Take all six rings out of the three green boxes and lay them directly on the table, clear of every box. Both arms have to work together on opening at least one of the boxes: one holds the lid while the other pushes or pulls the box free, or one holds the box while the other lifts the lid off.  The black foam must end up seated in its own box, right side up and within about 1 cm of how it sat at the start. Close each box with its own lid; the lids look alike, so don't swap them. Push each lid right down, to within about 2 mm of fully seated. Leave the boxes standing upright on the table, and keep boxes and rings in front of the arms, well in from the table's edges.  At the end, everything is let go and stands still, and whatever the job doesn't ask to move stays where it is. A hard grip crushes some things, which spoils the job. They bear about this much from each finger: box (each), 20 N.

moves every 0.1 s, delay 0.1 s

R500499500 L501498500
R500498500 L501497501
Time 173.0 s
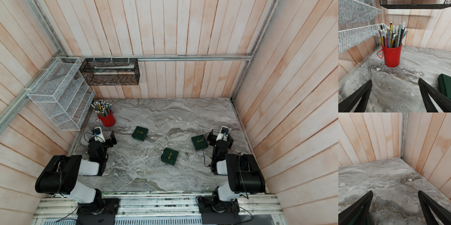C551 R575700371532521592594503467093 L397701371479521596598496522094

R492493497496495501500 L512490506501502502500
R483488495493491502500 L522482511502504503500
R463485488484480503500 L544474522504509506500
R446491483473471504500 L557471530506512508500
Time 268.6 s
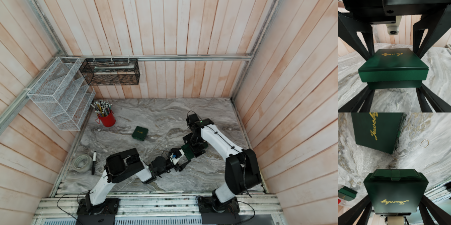C551 R528704342484599497551506414084 L523711341585510552551508414079

R498505500
R499505500
R499504500
R499502499
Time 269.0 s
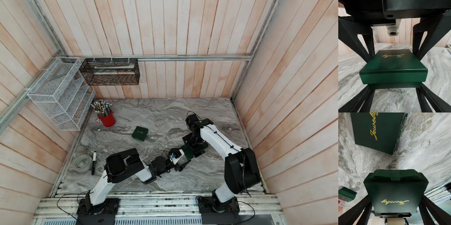C551 R528705342485599497552505415084 L523711341585510552551508414079

hold
hold
hold
hold
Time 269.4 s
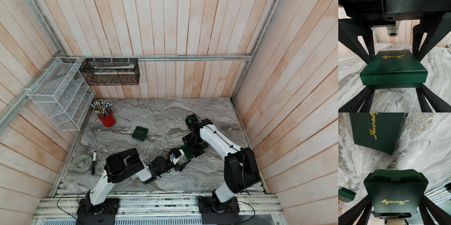C551 R527705342485599497552505415084 L523711341585510552551508414079

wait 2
L501498500500500500515
L501498500501500500515
L501499500500500500510
R502499501
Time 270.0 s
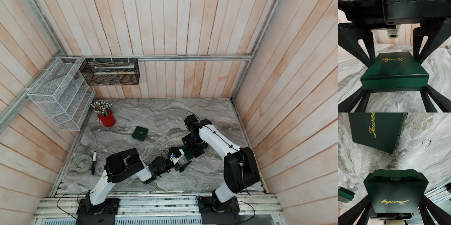C551 R527705342486599496553504415084 L523710342585508552551508415093

R502499501 L500502499
R502499501 L500503499
R501499501 L498502498
L496502497
L488501492
L481500488
L478499486
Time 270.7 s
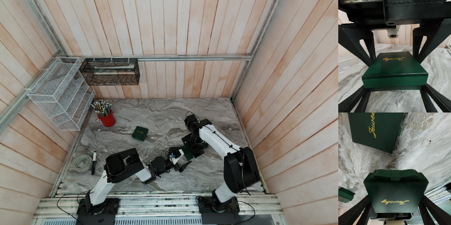C551 R527705342486599496553504415084 L522711341585509552551508414093

L481495487
L488494490
L493495493
L497496495
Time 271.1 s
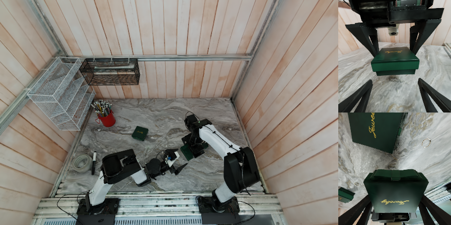C551 R527705342486599496553504415084 L517711338585510552551508414093

L497497496
L497498496
L497499496
L498499497
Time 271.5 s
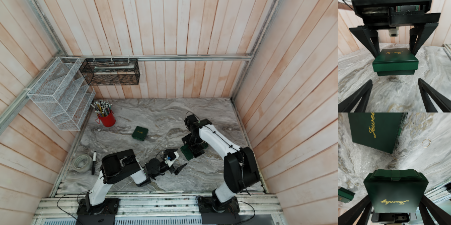C551 R527705342486599496553504415084 L516710338585509552551508414093

hold
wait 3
R499499503500498500500 L499499500
R498499505500497500500 L499497500
R493499515500488498500 L493488503500504500500
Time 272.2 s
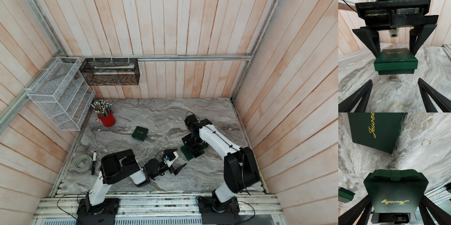C551 R527705342486599496553504415084 L516709338585509552551508415093

R487499526501481497500 L487481505500507501500
R480500537501471496500 L477479508500513502500
R479501541502465495500 L470481510499518504500
R478501541502460494500 L470500506498522506500
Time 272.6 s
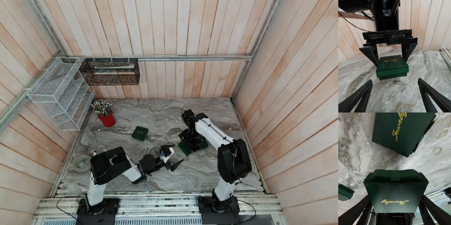C551 R523705351488599494566503425084 L510700341587505549549508413093

R479502540502458493500 L475516500498524507500
R479506539502457493500 L487533491497521507500
R479510539502457492500 L495541486496517506500
R482522535502459492500 L501541485496513505500
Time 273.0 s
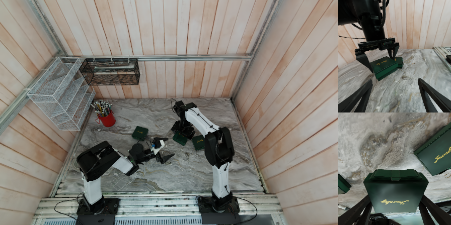C551 R515706367493600494589504454084 L501698346593506537537510407093

R484532531501462493500 L502533488497509503500
R490539520500471494500 L502519491499506502500
R493540513501478495500 L501512495500504501500
R495534507502486497500 L500510496500503501500
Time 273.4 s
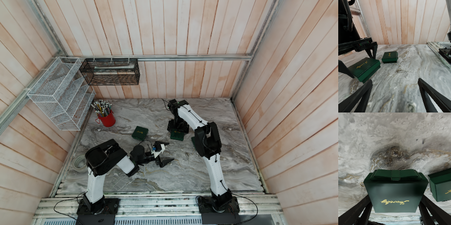C551 R511715376499600493599500484084 L501706343595509530530508405093

R495530506503491498500 L500512496499503502500
R496525504502494498500 L500514496498503502500
R496521503502496498500 L500515496498502503500
R496516502501497498500 L500513497498502502500
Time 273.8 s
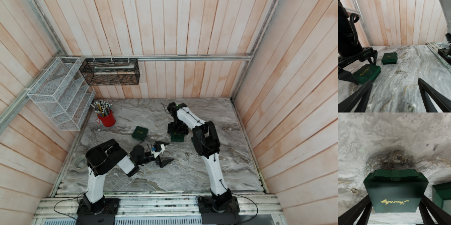C551 R510721376500600494600499492084 L501706343595508529528509405093

R497513501501497498500 L500507499
R496511501501497498510 L500503500
R497511500501497498510
R497511499500497498506
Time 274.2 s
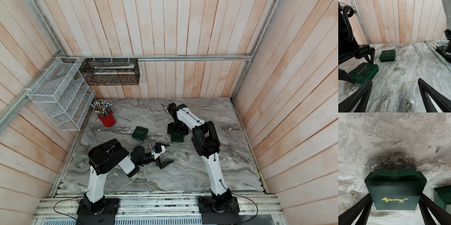C551 R510722377500600495600500492089 L501708342596510527527508404093

R497510499500497498500
R498509499500498498500
R499508499
R501505500
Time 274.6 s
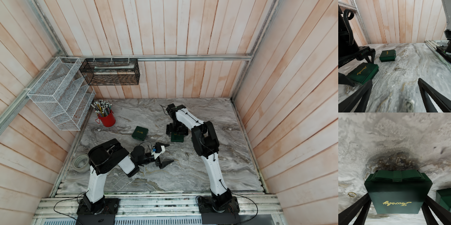C551 R509724377501600495600499494092 L501708342596510527527508404093

R501502500
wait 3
R500498501
R499497501
R499491502
R499485502
R499474502
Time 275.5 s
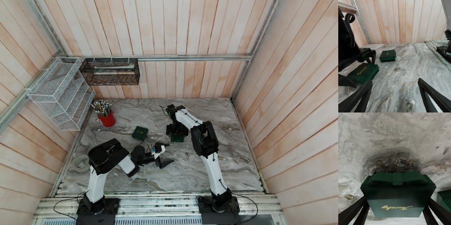C551 R510724377502600495600498495092 L501708342596510527527508404093

R500466501
R500460499
R501456497
R507463493498499499500
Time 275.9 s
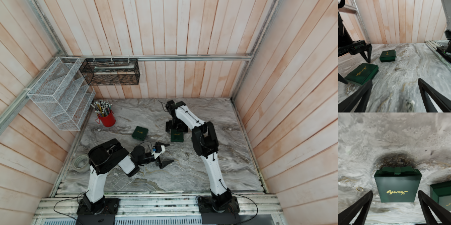C551 R509716379501600496600498494092 L501708342596510527527508404093

R512472489498498499500
R531484481497494499500
R547485479499491500500
R564481479502487501500
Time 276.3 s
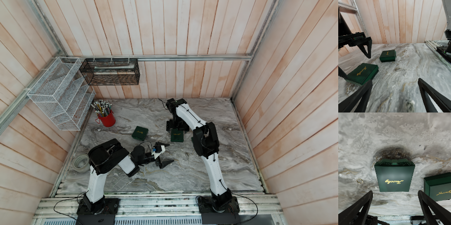C551 R512712374504600491600496499092 L501708342596510527527508404093

R571477487507484503500
R568479490509482504500
R564483490508480504500
R546490495507482503500
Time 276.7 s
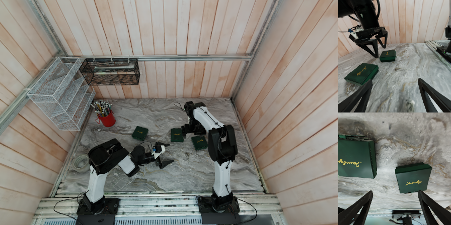C551 R536710366504599490599497510092 L501708342596510527527508404093

R531495499507485502500
R514504503506489502500
R504510504505492502500
R501508505505496502500
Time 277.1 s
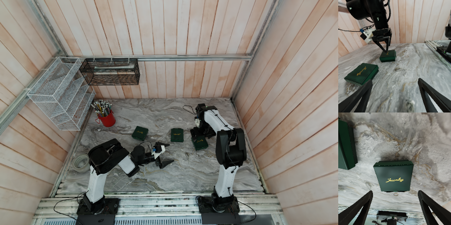C551 R547712364504600492597498522092 L501708342596510527527508404093

R500505505505498502500
R499500504505499502500
R499496504504500502500
R500493504504501502500
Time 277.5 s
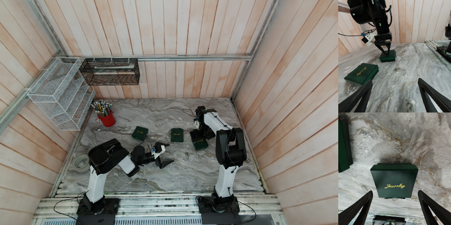C551 R547716364503600494597498525092 L501708342596510527527508404093

R500492503504501502500
R500492502503501502500
R500492502503501502500
R500491502503501502500
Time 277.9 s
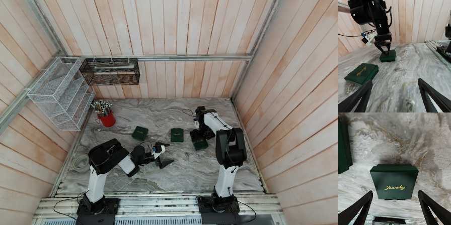C551 R547716364503600495597498525092 L501708342596510527527508404093

R500492502
R500495501
hold
hold
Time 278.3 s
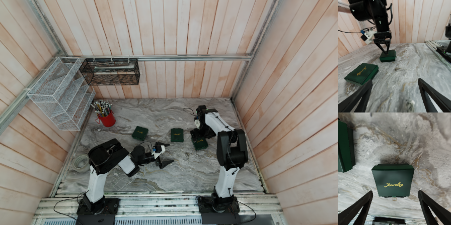C551 R547714365503600498597498525092 L501708342596510527527508404093

hold
R499502500
R499503500
R498505499499499500500
R497507499
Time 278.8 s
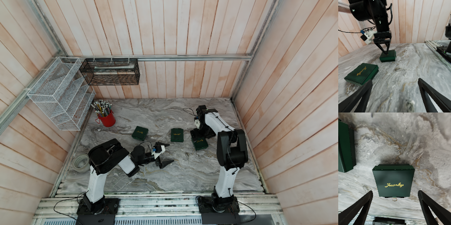C551 R547714365502600498597499525092 L501708342596510527527508404093

R496508499
R496509498
R496508499
R497507499499499499500
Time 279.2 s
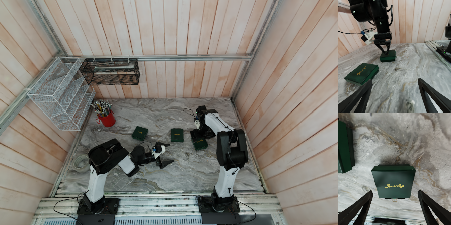C551 R547715365502600498597499525092 L501708342596510527527508404093

R497505500
R497505499
R497505499
R497505499
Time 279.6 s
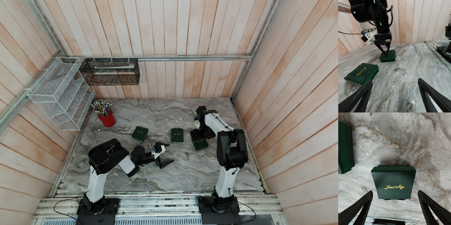C551 R547716365502600498597499525092 L501708342596510527527508404093

R498504499
R499504499
R500504499
R501504499
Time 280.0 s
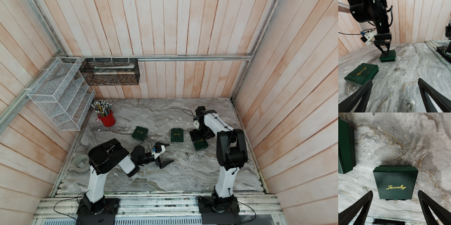C551 R546716365502600498597499526092 L501708342596510527527508404093

R500503499
R500501500
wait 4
R501501500
R501502500
R501506500
R501510500
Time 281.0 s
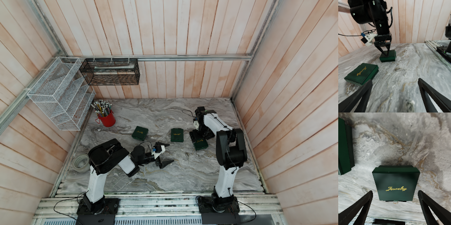C551 R546717365502600497597499526092 L501708342596510527527508404093

R501511500
R501510501
R501509502
R501508502
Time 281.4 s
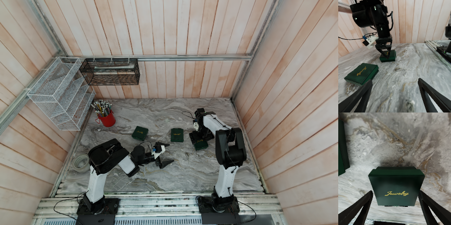C551 R546720364502600496597499526092 L501708342596510527527508404093

R501507502
R501506501
R501503501
R501502501
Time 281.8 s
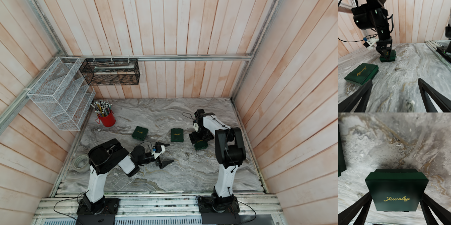C551 R546722364502600497597499526092 L501708342596510527527508404093

hold
hold
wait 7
R501500500500500500495
R501500500500500500495
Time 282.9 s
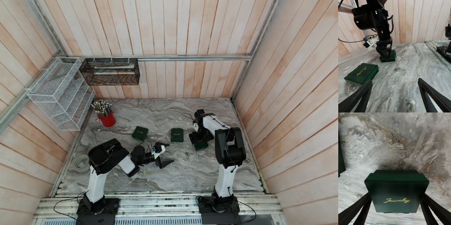C551 R546723364502600497597499526092 L501708342596510527527508404093

R501500500500500500494
R500500500500500500494
R500500500500499500494
hold
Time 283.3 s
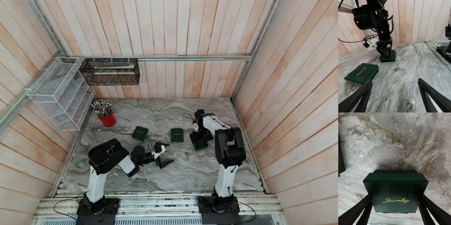C551 R546723364502600497597499526084 L501708342596510527527508404093

hold
hold
R500499500
R500498501
R500492501
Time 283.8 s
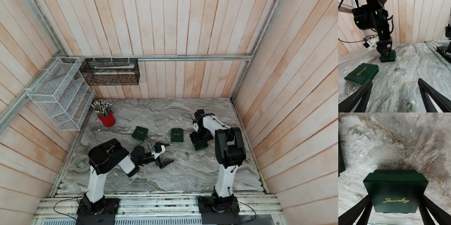C551 R546723364502600497596499526084 L501708342596510527527508404093

R499486502
R499474501500502501500
R498464501500504501500
R493455497500515501500
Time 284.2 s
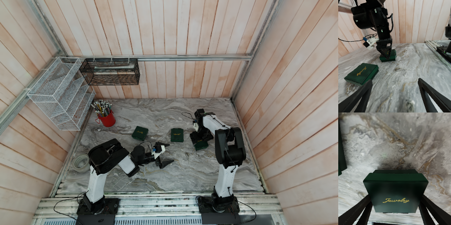C551 R546721364502600496596499526084 L501708342596510527527508404093

R488449491500526502500
R483452482499541503500
R477457476498551504500
R474469474498559505500 L501500500
